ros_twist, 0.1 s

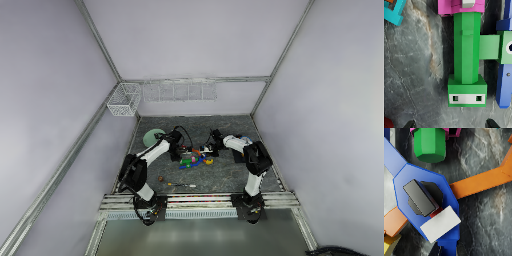R 300 -77 35, -6 49 -87, 99 10 -1, 13. L 272 138 76, 4 -20 -98, -99 -13 -2, 54. Camera -108 38 889, 62 0 -78, -2 -100 -1

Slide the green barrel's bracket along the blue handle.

right_twist: {linear: {x: -0.053, y: -0.072, z: 0.000}, angular: {x: 0.08, y: 0.02, z: 0.01}}
right_gripper: {position: 0.000}
left_twist: {linear: {x: 0.054, y: 0.043, z: 0.028}, angular: {x: 0.64, y: -0.09, z: -0.20}}
left_gripper: {position: 0.047}
